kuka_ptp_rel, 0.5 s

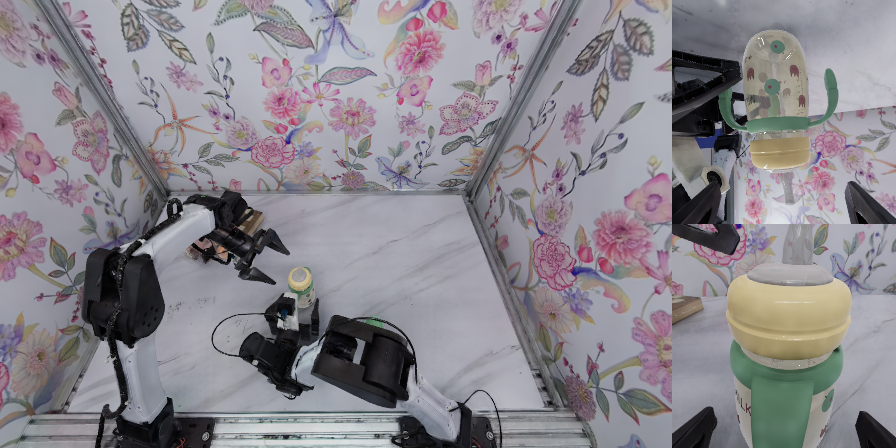R joints 70 129 61 33 79 34, 293 33 52, 98 -18 -11, -18 -98 2, 90. L joints -14 119 98 -73 54 -82, 344 82 145, -21 -77 -60, 94 -32 8, 82. Camera -62 -63 798, 64 0 -77, 0 -100 0

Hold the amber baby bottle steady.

R: PTP_REL {A1 -2.49, A2 3.73, A3 -0.33, A4 13.99, A5 -1.79, A6 -9.88}
R: GRIP(89.9)
L: PTP_REL {A1 -6.37, A2 1.79, A3 11.25, A4 -4.81, A5 -15.50, A6 5.21}
